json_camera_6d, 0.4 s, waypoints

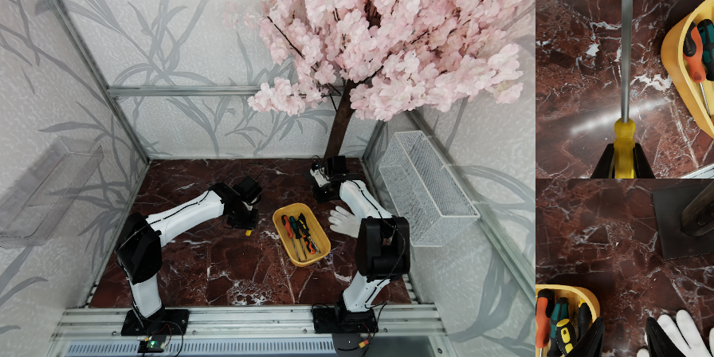R 204 68 931, -18 23 96, 93 -29 24, 37. L -66 175 857, 22 52 83, 96 6 -29, 17. Camera 884, 0 -64 -77
{"right": {"position": [0.204, 0.068, 0.931], "rotation": [-0.333, -0.930, 0.157, 0.926, -0.290, 0.243], "gripper": 0.037}, "left": {"position": [-0.066, 0.175, 0.857], "rotation": [0.197, -0.853, 0.483, 0.955, 0.057, -0.290], "gripper": 0.017}}

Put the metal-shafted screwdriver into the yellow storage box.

{"right": {"position": [0.204, 0.067, 0.931], "rotation": [-0.333, -0.930, 0.155, 0.926, -0.291, 0.243], "gripper": 0.036}, "left": {"position": [0.097, 0.196, 0.831], "rotation": [-0.337, -0.803, 0.491, 0.892, -0.439, -0.105], "gripper": 0.000}}
